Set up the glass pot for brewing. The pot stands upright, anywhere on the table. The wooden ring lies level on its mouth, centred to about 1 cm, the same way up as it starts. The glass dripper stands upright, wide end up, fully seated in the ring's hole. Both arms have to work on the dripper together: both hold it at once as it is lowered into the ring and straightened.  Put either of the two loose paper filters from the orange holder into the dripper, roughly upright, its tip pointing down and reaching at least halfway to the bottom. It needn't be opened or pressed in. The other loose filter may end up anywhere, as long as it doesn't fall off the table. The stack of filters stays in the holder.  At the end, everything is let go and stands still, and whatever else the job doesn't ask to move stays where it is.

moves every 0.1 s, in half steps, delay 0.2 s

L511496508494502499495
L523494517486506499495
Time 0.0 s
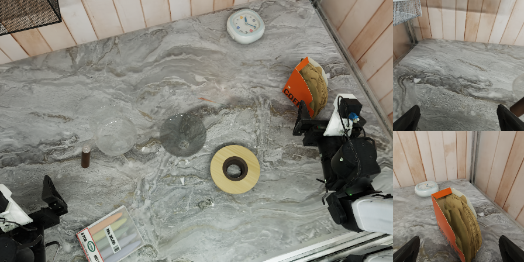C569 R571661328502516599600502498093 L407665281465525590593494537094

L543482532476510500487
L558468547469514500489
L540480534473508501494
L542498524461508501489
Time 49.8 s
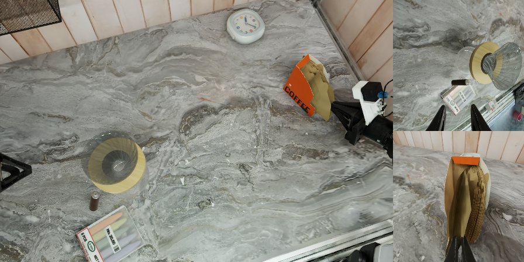C569 R582668331438537569575501567005 L420637281544584530588452504031

R499410453495492503500
R465426449495490503500
R436442450493490505500
R419456453491490504500
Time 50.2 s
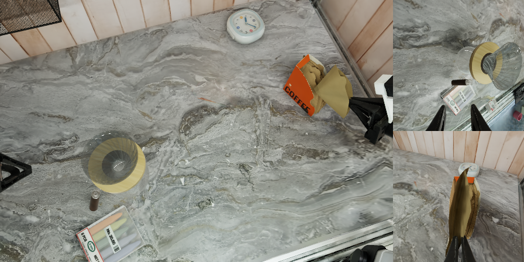C569 R584654327438537569574499567005 L420637281544584530588452504031

R413466455487492502500
R418476458486498501500
R424480461484502499500
R450494472484506501500
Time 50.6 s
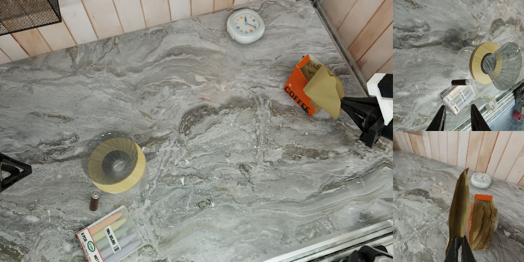C569 R571645321433537564568497573005 L420637281544584530588452504031

R452492475486506499500
R447490476486506499500
R431480469488504498500
R451482477490506498500
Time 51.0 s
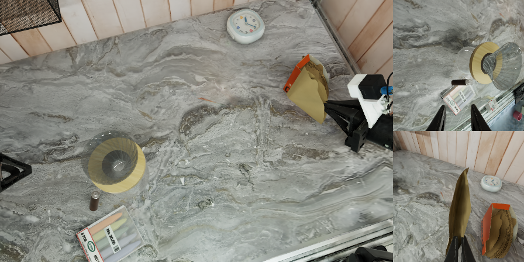C569 R560642317432540561567499575005 L420637281544584530588452504031

R459480482490508498500
R454476485491508496500
R437460480495506495500
R454458487500506498500
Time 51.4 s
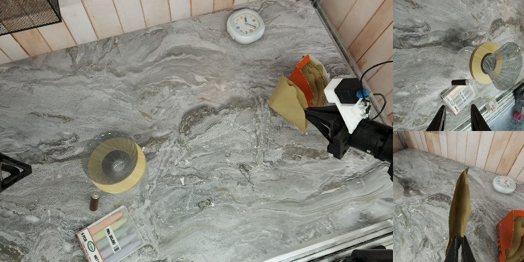C569 R550640312432545557565502576005 L420637281544584530588452504031

R461456491500510498500
R455460490498510498500
R438452482499508496500
R455458490500508498500
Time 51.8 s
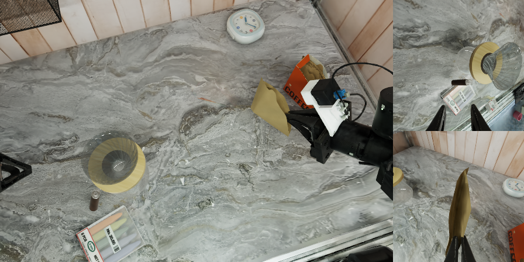C569 R540636308431548555563501578005 L420637281544584530588452504031

R462460495500510498500
R456462494498510498500
R437456486498508498500
R453460491500508500500
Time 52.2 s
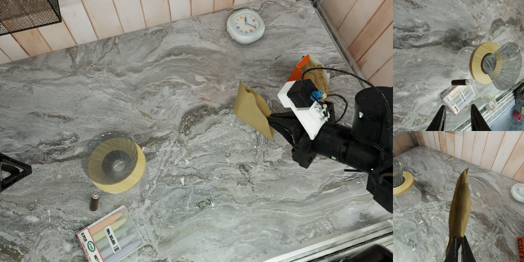C569 R530631305432551553561500579005 L420637281544584530588452504031

R458460496500510500500
R454460496498510498500
R437450488500508498500
R453456491502508500500
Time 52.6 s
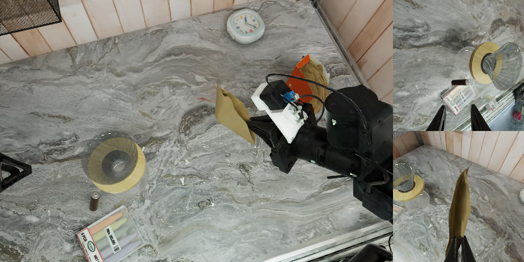C569 R520627301432554550560500580005 L420637281544584530588452504031

R458460494502510500500
R452462493500510500500
R433454488500506500500
R449460491500506502500
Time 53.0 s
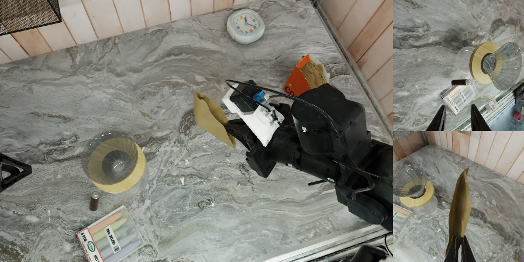C569 R510623298433556549558499581005 L420637281544584530588452504031

R453466491500508502500
R447472488500508500500
R428472481500506500500
R447474488502506502500
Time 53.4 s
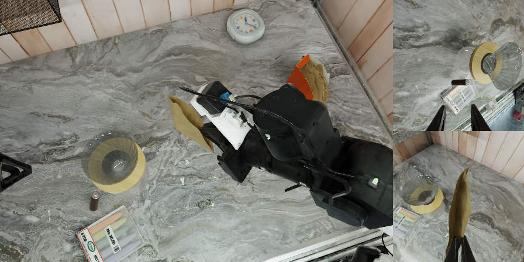C569 R499620294433559546556499583005 L420637281544584530588452504031

R450482493500508502500
R445486492500508502500
R424484484500504502500
R441486487
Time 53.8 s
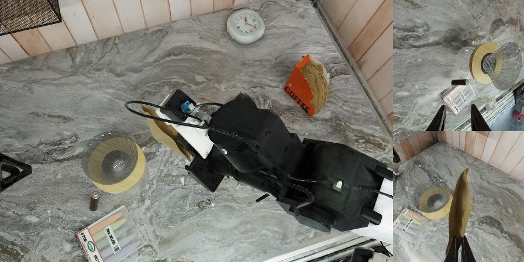C569 R489619291434561544555499583005 L420637281544584530588452504031

R451490491501506504500
R458488494501508504500
R451484491501506504500
R453486491501506504500
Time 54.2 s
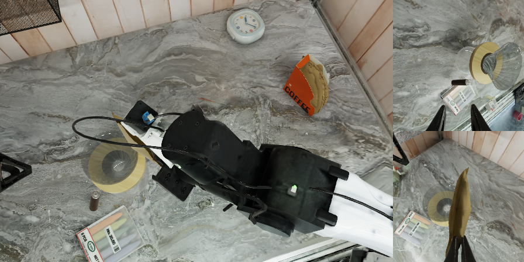C569 R479622287435564542553499585005 L420637281544584530588452504031

R464486495501506504500
R478484500503506507500
R482482501503506507500
R482480501503506507500
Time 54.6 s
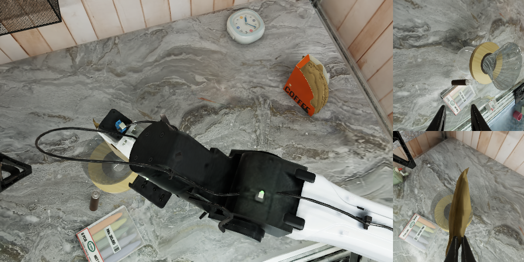C569 R472623285436565540553499585005 L420637281544584530588452504031

R478480500503506507500
R478482500503506507500
R480484500503506507500
R480484500503504507500
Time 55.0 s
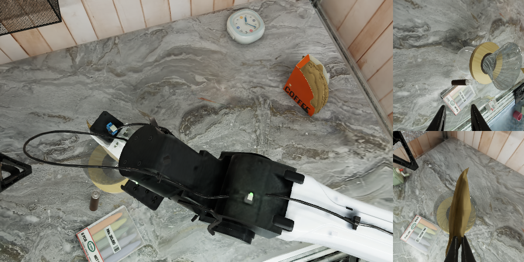C569 R470623284436565540553499585005 L420637281544584530588452504031

R486482501503504507500
R489480504503506507500
R493478505503506507500
R493476505503506507500
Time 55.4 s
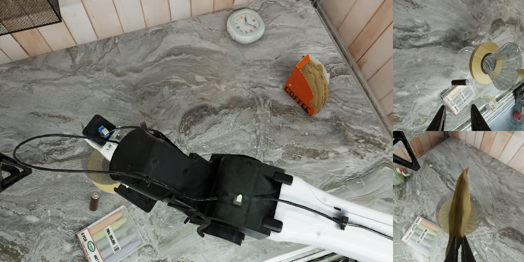C569 R468624284436566540552499585005 L420637281544584530588452504031

R495478503503506507500
R495480503503506507500
R495484503503504507500
R497486504503502505500
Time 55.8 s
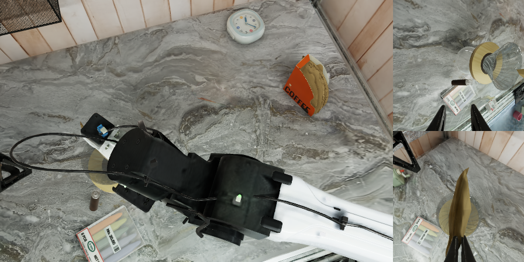C569 R468623284436565541553499585005 L420637281544584530588452504031

R497488504
R495488503
R496490501
R498492502
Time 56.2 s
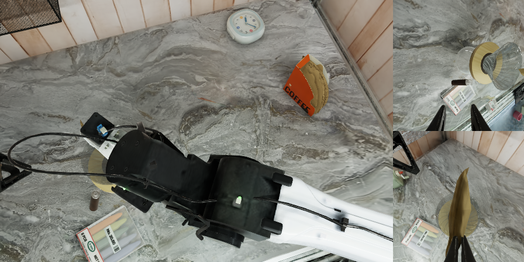C569 R468622284436564542554499584005 L420637281544584530588452504031

R498496500
hold
hold
hold
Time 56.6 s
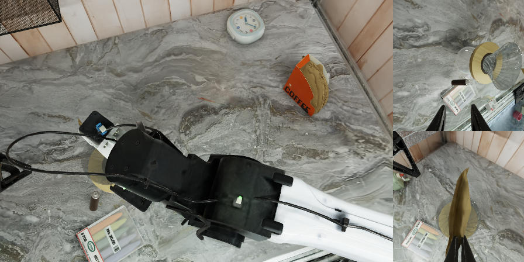C569 R467622284435563543554499584005 L420637281544584530588452504031

hold
R496506501495500493500
R491510504492500488500
R482524507484500475500
R482550509475500461500
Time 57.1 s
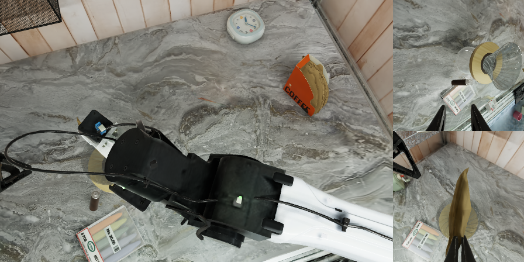C569 R466619285435562543554500584005 L420637281544584530588452504031

R491572506473500456500
R508584499473500458500
R525582497475500461500
R525560497481500470500
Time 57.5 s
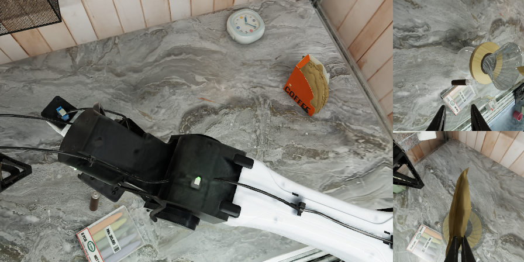C569 R458622286442572538554499584005 L420637281544584530588452504031

R521548498484500479500
R521548496487500481500
R516548499487500483500
R512550502489502484500
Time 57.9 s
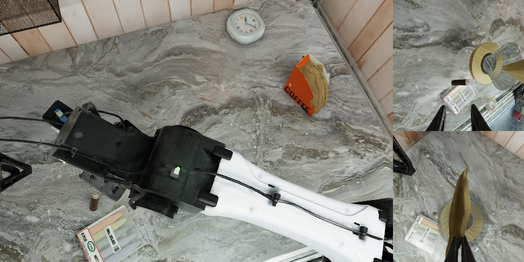C569 R460626286448578534553499585005 L420637281544584530588452504031

R510552502489502484500
R510544502488502486500
R512534500490500488500
R512526500492500490500
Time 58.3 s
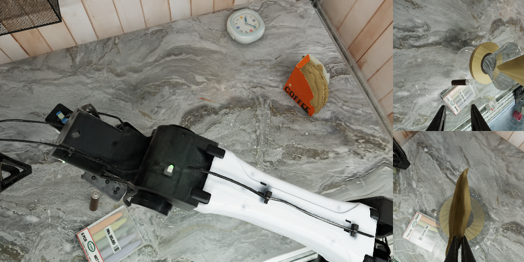C569 R459630286451581532553499584005 L420637281544584530588452504031

R514526501492500490500
R514524501492502490500
R514524501492502490500
R510522500494502491500
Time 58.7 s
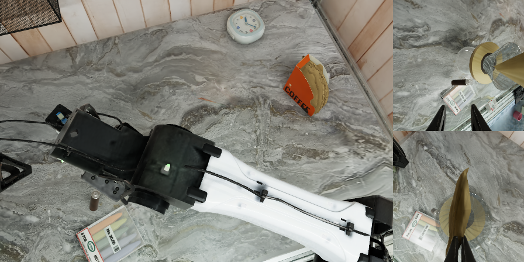C569 R460630286451581531553499585005 L420637281544584530588452504031

R506518499495500493500
R504512499
R502504498
hold
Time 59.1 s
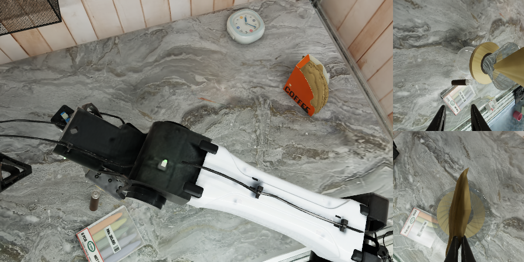C569 R461633286455584529554500584005 L420637281544584530588452504031

hold
hold
R500498500502500500527
R500498500502500500527
R500500500502500500516
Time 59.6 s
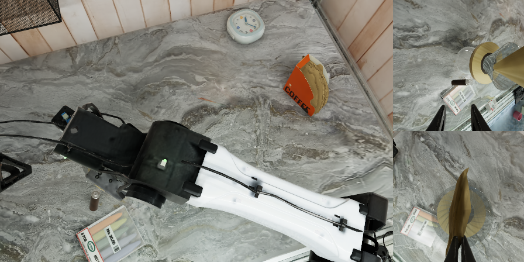C569 R461633286455584529554500584016 L420637281544584530588452504031

hold
hold
R500492502
R507478497
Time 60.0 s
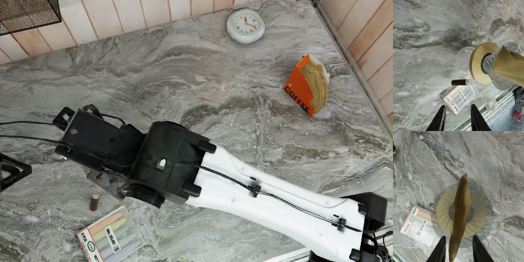C569 R461634286456585529554500584031 L420637281544584530588452504031

R513466494
R527450485
R542434479
R554432471
R555436467
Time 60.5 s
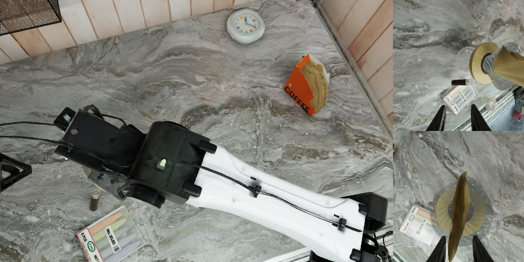C569 R463633286457585529554499584031 L420637281544584530588452504031

R551456467
R540476471
R529490477
R519494483
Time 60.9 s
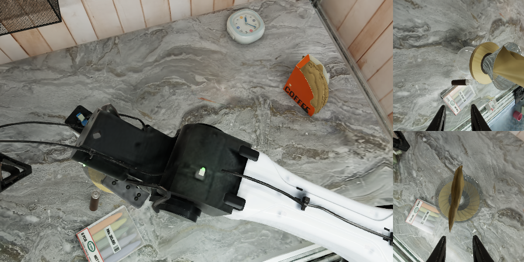C569 R471625282454584530554500584031 L420637281544584530588452504031

R515488484
R517484485
R519480485
R519478483
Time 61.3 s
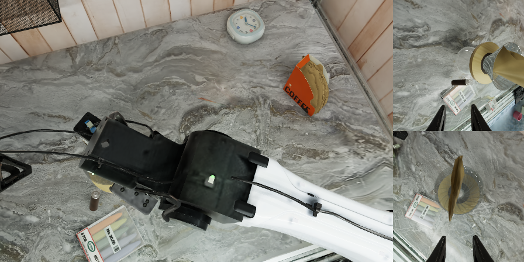C569 R473626280456585529554499584031 L420637281544584530588452504031

R517478485
R510482488
R506486491
R503488494
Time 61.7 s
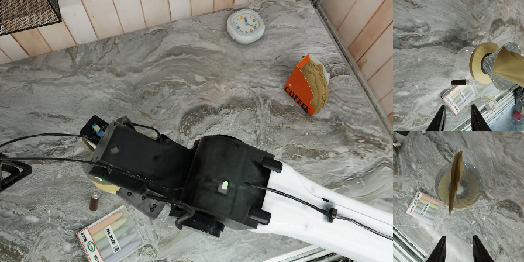C569 R476625279456585529554499584031 L420637281544584530588452504031

R503490494
R503490496
R500490498
R500494500
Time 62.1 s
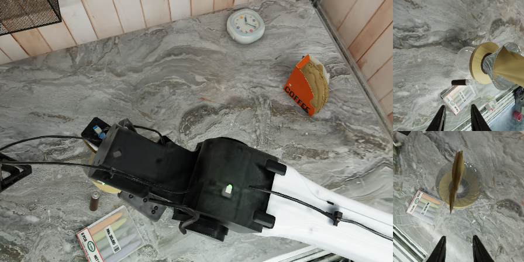C569 R476624278455584530554499584031 L420637281544584530588452504031

hold
hold
hold
hold
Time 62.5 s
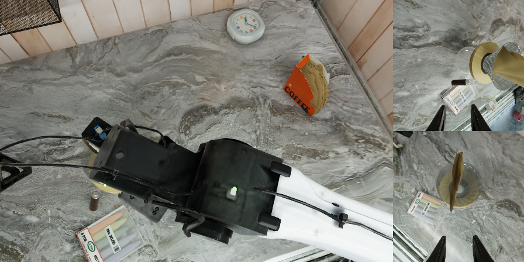C569 R476623278455584530554499584031 L420637281544584530588452504031

hold
hold
hold
hold
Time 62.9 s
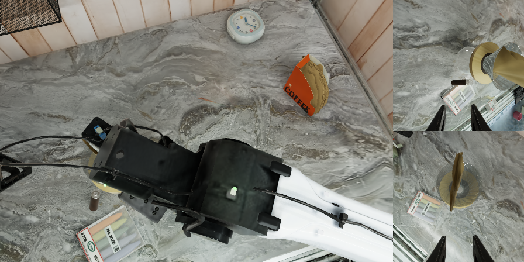C569 R476623278455584530554499584031 L420637281544584530588452504031

hold
hold
hold
hold
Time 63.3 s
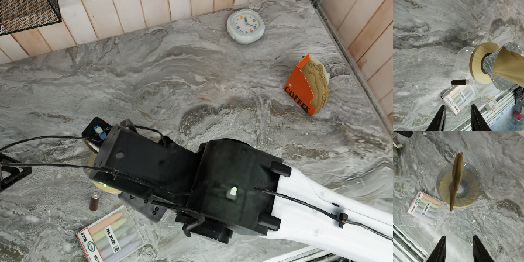C569 R476623278455584530554499584031 L420637281544584530588452504031

done
